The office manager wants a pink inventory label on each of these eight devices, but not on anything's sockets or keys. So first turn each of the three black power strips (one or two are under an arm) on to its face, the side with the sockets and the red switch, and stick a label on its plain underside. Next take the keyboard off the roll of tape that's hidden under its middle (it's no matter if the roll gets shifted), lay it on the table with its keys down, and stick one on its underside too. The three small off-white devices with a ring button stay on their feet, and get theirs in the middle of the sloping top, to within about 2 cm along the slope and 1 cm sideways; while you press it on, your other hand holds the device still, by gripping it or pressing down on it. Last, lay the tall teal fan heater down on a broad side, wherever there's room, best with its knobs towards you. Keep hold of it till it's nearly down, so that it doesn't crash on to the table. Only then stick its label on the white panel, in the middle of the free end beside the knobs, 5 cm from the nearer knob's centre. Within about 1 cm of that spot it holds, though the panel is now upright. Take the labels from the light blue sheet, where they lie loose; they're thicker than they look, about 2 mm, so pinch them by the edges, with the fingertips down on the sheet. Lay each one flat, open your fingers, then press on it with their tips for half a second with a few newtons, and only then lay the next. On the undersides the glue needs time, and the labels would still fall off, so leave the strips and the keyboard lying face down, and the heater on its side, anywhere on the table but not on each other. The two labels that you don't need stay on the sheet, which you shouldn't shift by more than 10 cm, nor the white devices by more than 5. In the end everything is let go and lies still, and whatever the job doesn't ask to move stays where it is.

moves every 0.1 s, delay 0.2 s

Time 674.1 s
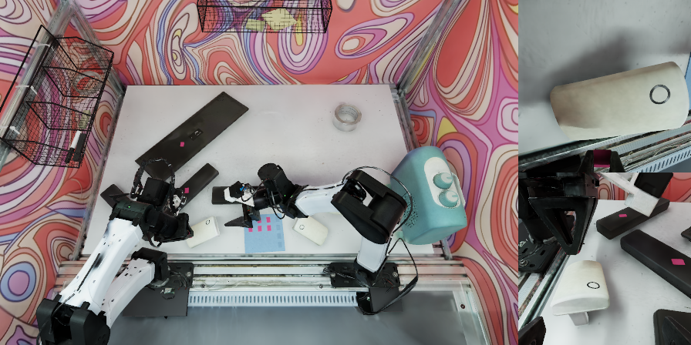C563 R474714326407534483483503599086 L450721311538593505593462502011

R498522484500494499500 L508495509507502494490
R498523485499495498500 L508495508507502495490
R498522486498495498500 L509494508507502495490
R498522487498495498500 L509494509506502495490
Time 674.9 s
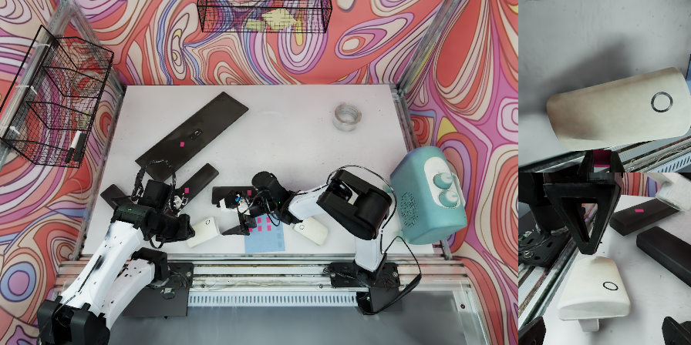C563 R471720321408534479478500597086 L450723312539592507592461500011

R501513493498497498500 L507492508505501495490
R501513492498497498500 L507492507505501495490
R502513492498497498500 L507492507505501495490
R502512492498497498500 L506492506505501496490
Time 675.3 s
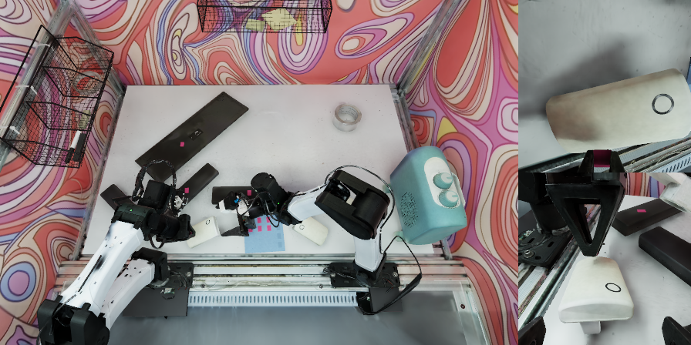C563 R471721321408534479477500597086 L450724312539592507592461500011

R502507493499498499500 L505494505503501497490
R502504495 L503495503502501498490
R502502496 L502497502
R503502497 L501497502
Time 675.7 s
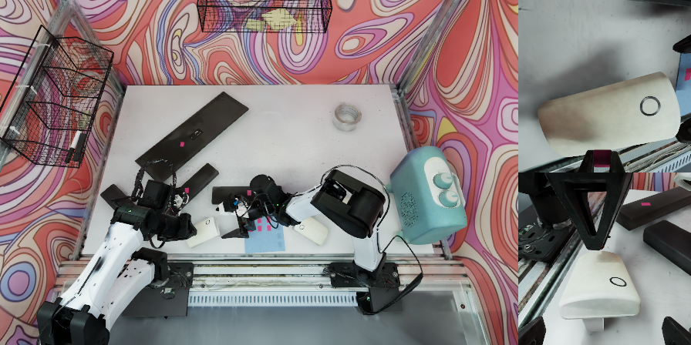C563 R470723320409535477476501597086 L452722313542590510591458499011

R503503497 L500497502
R502503498 L500497502
L500498502
hold
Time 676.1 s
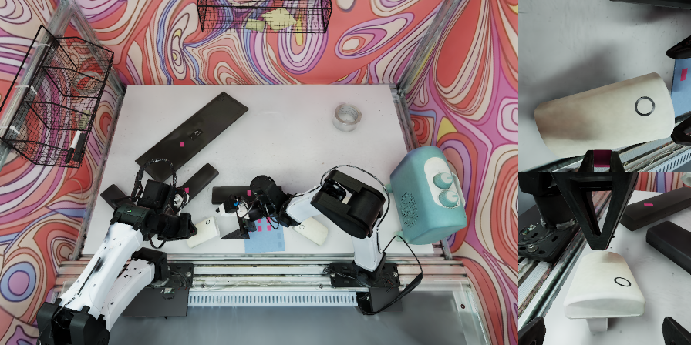C563 R471723319409535476475501597086 L452722314543590510590457498011

hold
hold
R493502498499499499500 L500502500500499501490
R487502497499498499500 L501503500
R483502497500497500500 L501504500
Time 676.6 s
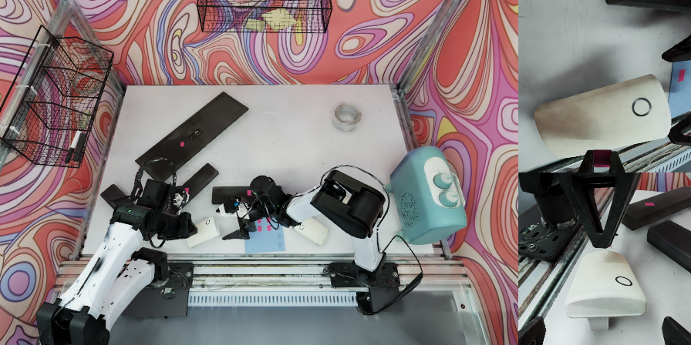C563 R471723319409535476475501597086 L452721314543590510590457498011

R483500499 L500505501500497501490
R486500501 L499507501500496501490
R488500501500499500500 L499508500499496501490
R487499502 L499510499499496502490
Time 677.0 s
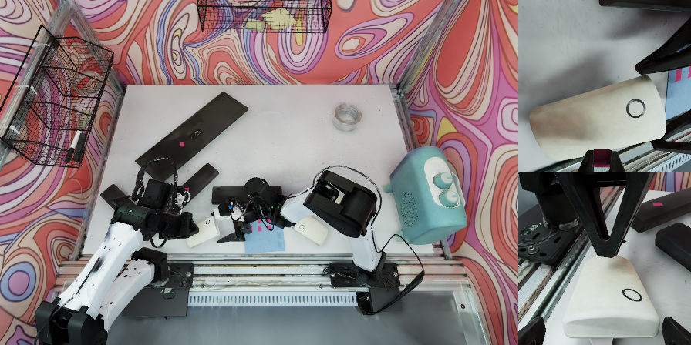C563 R467725317410535473472501596086 L453721315544589511590456496011

R489498503 L498510498498496502490
R492498503 L499512498498495502490
R495499504 L499514499498494502490
R496498505 L499513498499495502490
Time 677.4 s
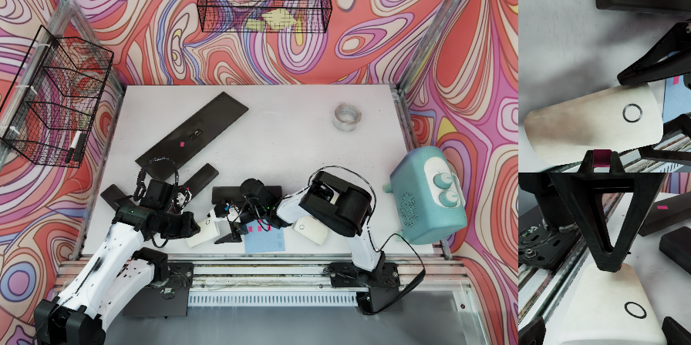C563 R464726316411535471470501595086 L454722315544589512590456497011

R496498504 L497510499499495502490
R496498504 L496508500499496502490
R497499504 L496508499499496502490
R498501503499502499469 L496508498499497502490
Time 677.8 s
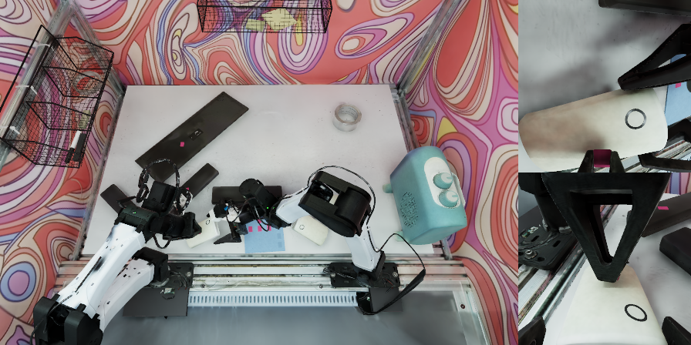C563 R464725316411534471470501595086 L455723315544589512590456499011

R500502502499501498469 L495507498499497502490
R500501502499501499484 L496506498498498502490
R500501501499501499492 L497503499
R501501501500501499491 L499502499
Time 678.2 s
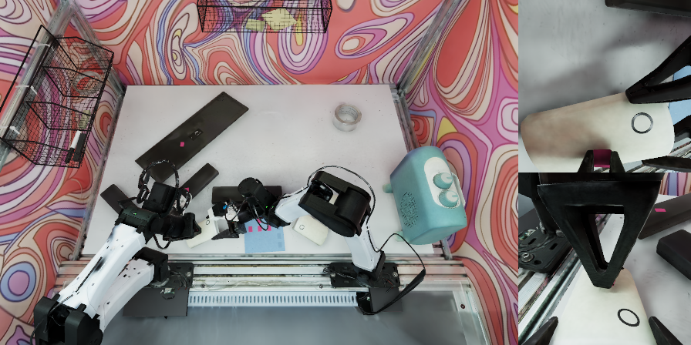C563 R463725317410534472470501595065 L455724315543589512590456501011

R501501501500501499491
hold
hold
hold
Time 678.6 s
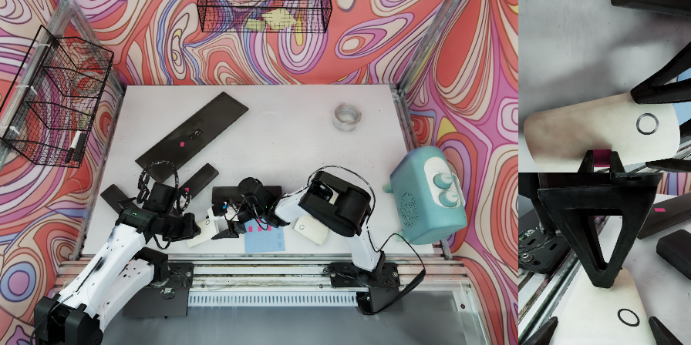C563 R463725317410534472470501596065 L454725315542590512590457502011

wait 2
L500501499
L500503499
L500504499
L501504500
L500500500
hold
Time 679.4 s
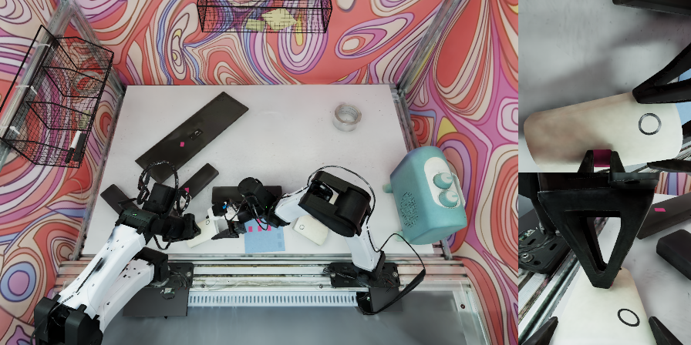C563 R463725317410534472470501596065 L454725314542590513590457502011

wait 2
L501500499500500500514
L501500499500500500511
L500500500500500500509
hold
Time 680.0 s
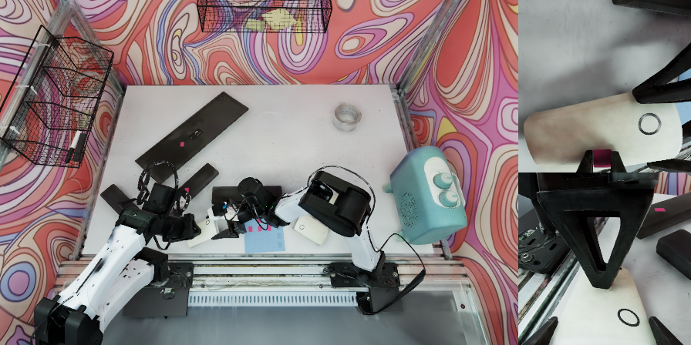C563 R463725317410535472470501596065 L454725314542590513590457502017

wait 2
L498496499
L496491499
L496491498
L498492499
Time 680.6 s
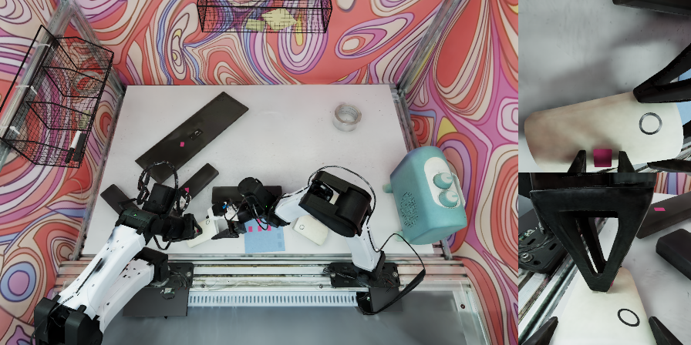C563 R463725317411535472471502596065 L454725314542590512590457503022

L500492500
L500493501
L501493502
L501493502
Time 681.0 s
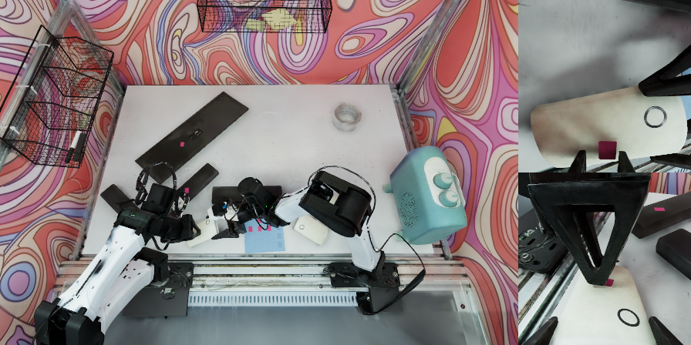C563 R463725317411535472471502596065 L453725313542590512591458504022

L501494502
L501497501
hold
hold
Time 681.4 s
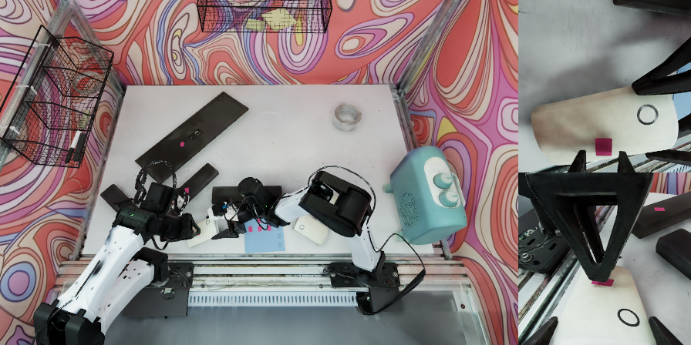C563 R463725317411535472471502596065 L453723314542590513591458502022

hold
L501500500500500499479
L501501500500500500479
L501501500500500500493
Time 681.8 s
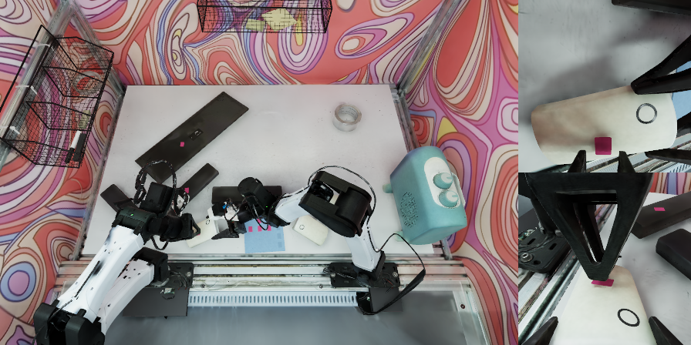C563 R463725317411535472471501596065 L453723314542590513590457502014

hold
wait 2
L503509501
L504513500
L504515499
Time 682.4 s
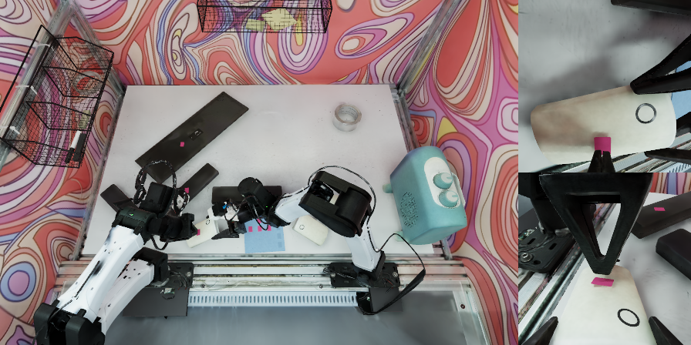C563 R463725317411535472471501596065 L453723314542590513590457501000

L502513499
L500510500
L500510500
L500509500
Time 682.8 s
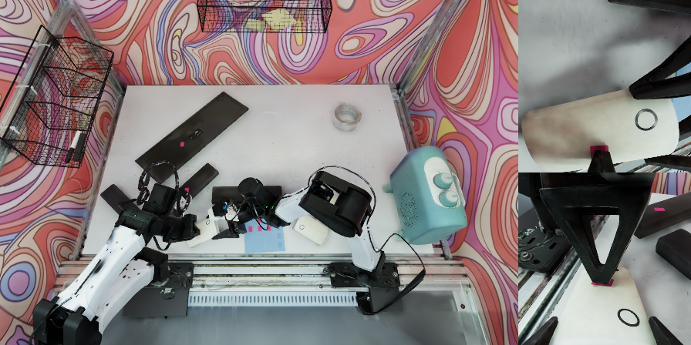C563 R463725317410535472471501596065 L455725314543589513590457501000

L499509500
L499508500
L499508500
L499507500
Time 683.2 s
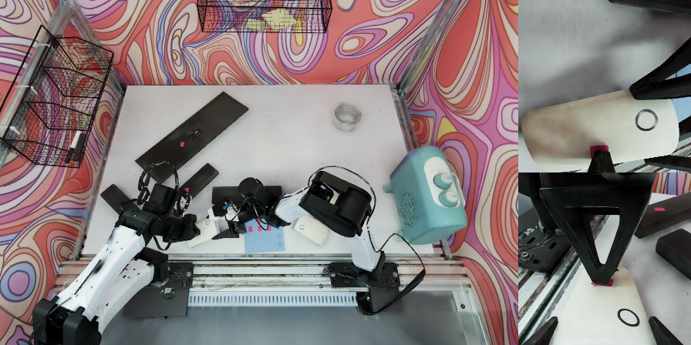C563 R463725317410535472471501596065 L455725314543589513590457502000

L499507500
L498507500
L498506500
L498506499
L499506499
L498505499
L498505499
L498504499
L500500500
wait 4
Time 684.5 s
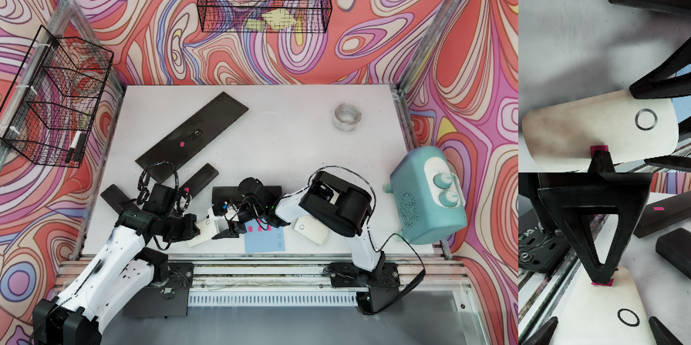C563 R463725317410535472471502596065 L455725314543589513590457502000

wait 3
R499491500501499501522 L499500500
R499481500501499501522 L499499500
R499479500502499502515 L498498500
R495473501504498506500 L498497500
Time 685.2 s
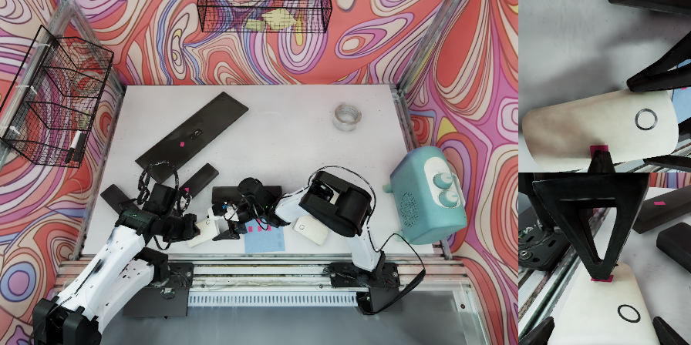C563 R464727317412538472472505596078 L455725314543590513590457502000

R493472502505498509500 L497496500
R492476502505498509500 L497496499
R493477502505498509500 L497496499
R493477502506498509500 L497496499
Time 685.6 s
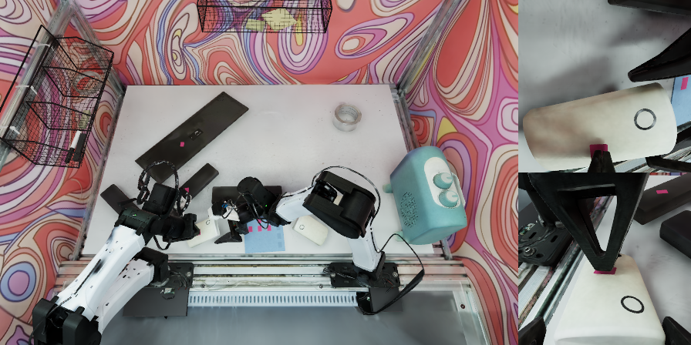C563 R465727316413541472473509596086 L455724314542590513590457502000

R498470503505498509500 L497495499
R505467505504498508500 L497495498
R516469506501504502500 L497495498
R526477505497508495500 L497495498
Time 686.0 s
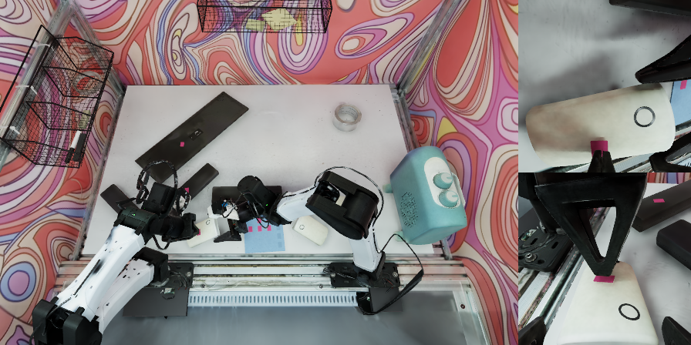C563 R464722317412538473473506596086 L454723314542590513590457503000

R529495503492514488460 L498494498
R527510503489517484460 L498494498
R524523503487520481460 L498494498
R524528503486522480478 L497494498
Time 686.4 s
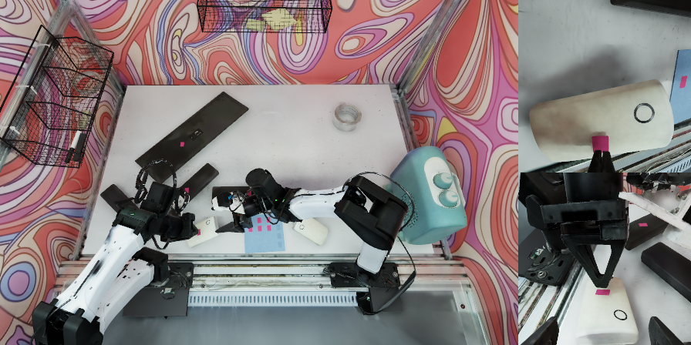C563 R469710318409537480480505598057 L454723314542590513591458503000

R523525502486522480488 L498494498
R522521501487522481500 L498494498
R522520501487522482500 L498494498
R523522501487522481500 L498494498
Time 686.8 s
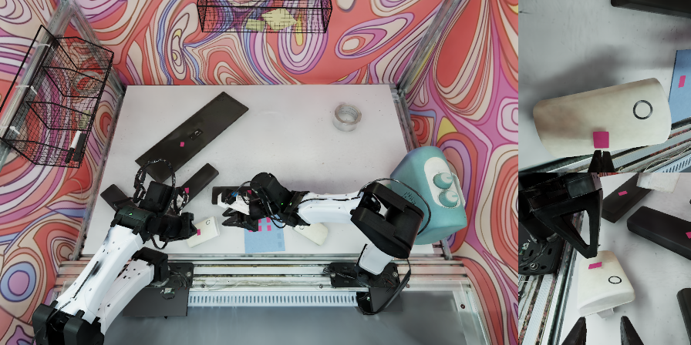C563 R475713319414550493502518598025 L453721314541590513591458503000

R525524500487522481500 L499493498
R525524501487522481500 L499493498
R525521501488522481500 L499493497
R524518502489523482500 L499494497
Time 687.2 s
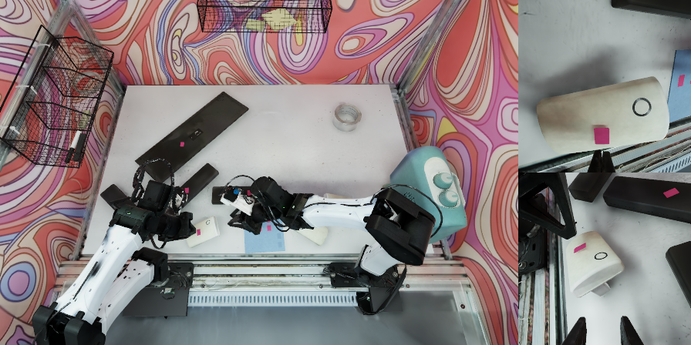C563 R480716319421562503525527593025 L452720314541590513591458503000

R522514502489523482500 L500494497
R521511503490522483500 L500493497
R521511503490522483500 L499493497
R523512502490522483500 L499493497
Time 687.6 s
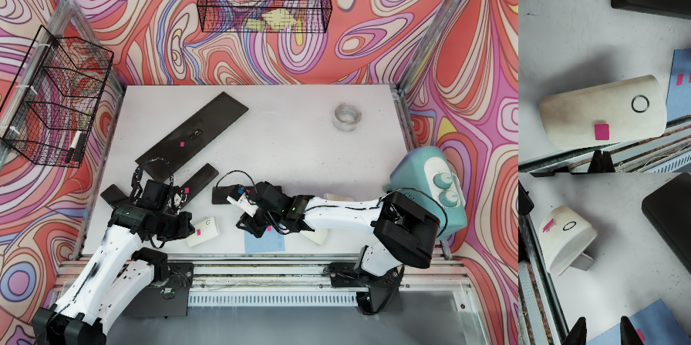C563 R486720319434575510548531582025 L452719314541590513591459503000

R523513501489522483500 L499493497
R524514500489522482500 L500493497500502497500
R524515500489522482500 L500492497500501497500
R525519499489522480500 L501493496500502497500
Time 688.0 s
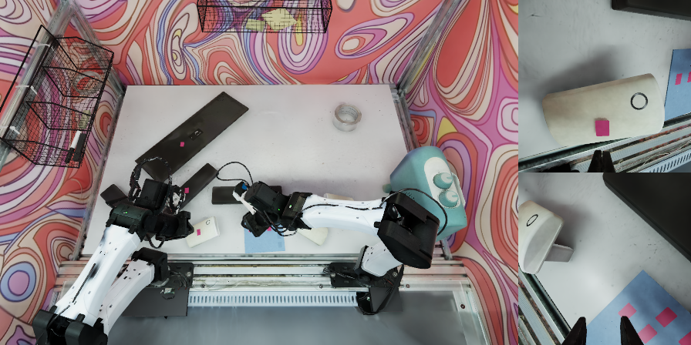C563 R491720320447584514567531567025 L451718314540590513591459503000

R527522498488522479500 L501492496500502497500
R528522498488522479500 L501492496500502498500
R528520497488522479500 L501492496500502498500
R528519498489522479500 L501492496500502498500
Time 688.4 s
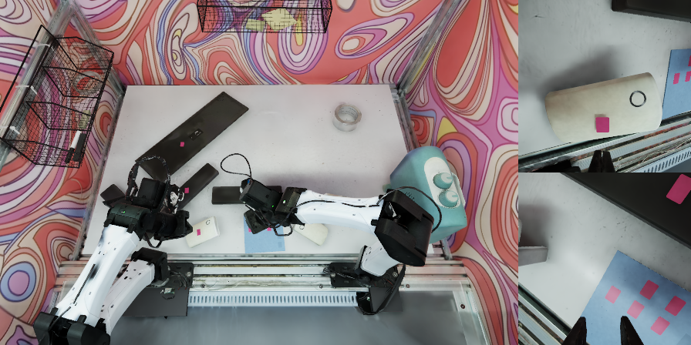C563 R496722320462591514583527548025 L451717314541590513591458504000

R529519498489522479500 L501493496500502498500
R530519499488522479500 L501493496500502498500
R531522499488521479500 L501493496500502498500
R530523499489520480500 L501492496500502497500
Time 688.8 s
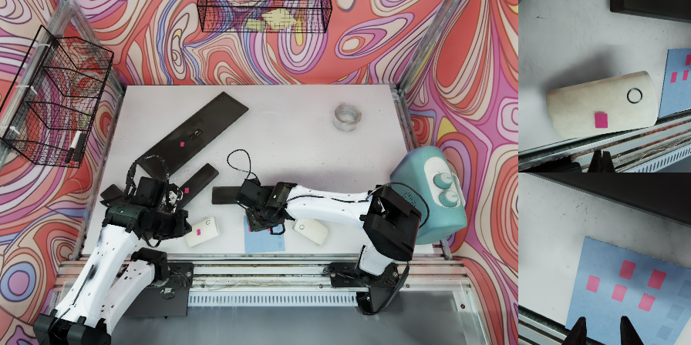C563 R500724319478597510594519528025 L450715314541590513591459503000

R527521497491516483500 L501493496
R522520496493511487500 L502494496500502497500
R516518497496507490500 L502495496
R513519498497504492500 L502495497
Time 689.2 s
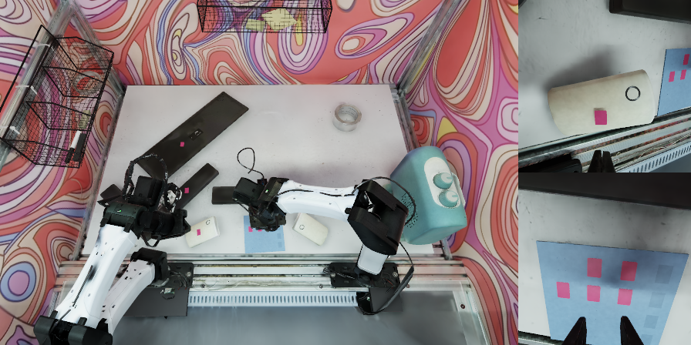C563 R505728320492600504599508510025 L450714314541590513591458503000

R512520498497503492500 L502495497
R512521498497502493500 L503495497
R512522499497502493500 L503495497
R512522498497502493500 L503495497
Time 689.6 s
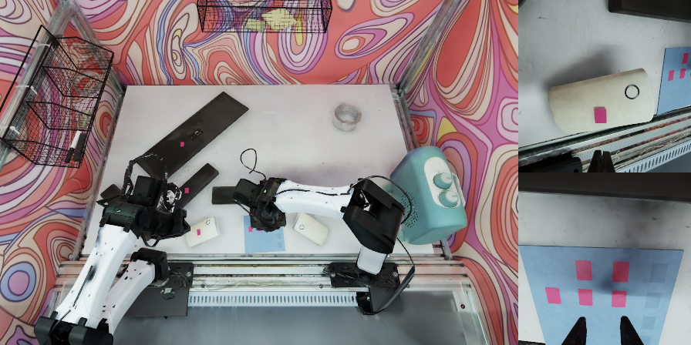C563 R505730319494600502600506506025 L450714314541590513591458503000

R513520498497502493500 L502496498
R513517497497501493500 L501498498
R513515497498501494500
R513514497498501494500
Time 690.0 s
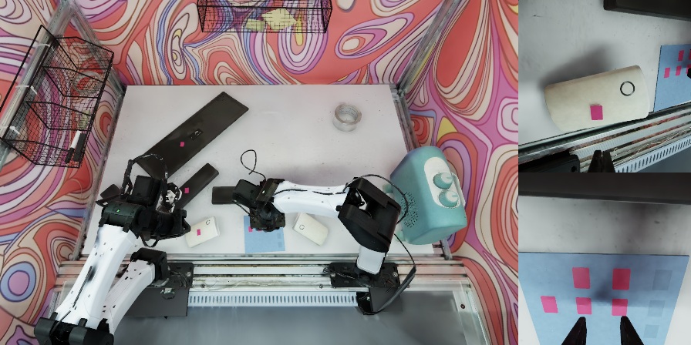C563 R505732320495600502600505505025 L450713313543590512590457502000

R513514497497501494500
R512513497498501494500
R511512498498501494500
R508508498498500495500
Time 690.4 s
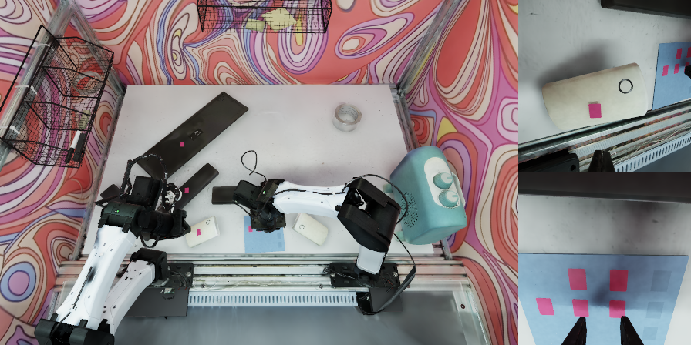C563 R506733320496600502600504504025 L450712313543589512590456501000

R505503500
R504500500
R502499500
hold
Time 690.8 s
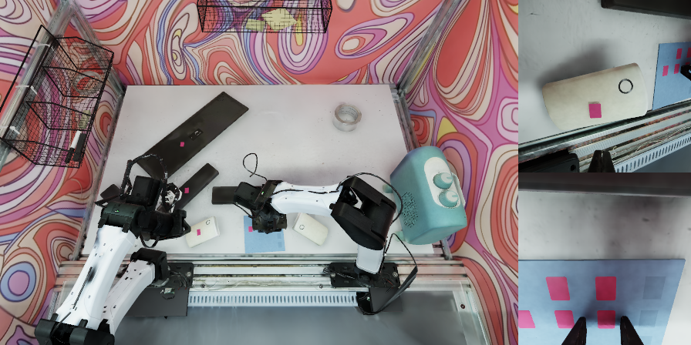C563 R508736319500600500600500503025 L450712313543589512590456502000

hold
hold
hold
R498499501
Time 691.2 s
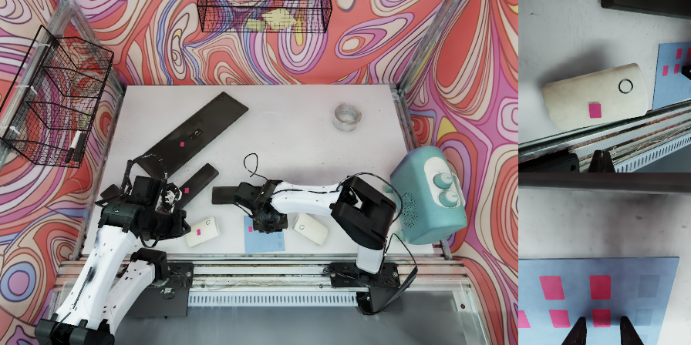C563 R509736319501600499600499503025 L450712313543589512590456502000

R498499501
R498499501
R498499501
hold
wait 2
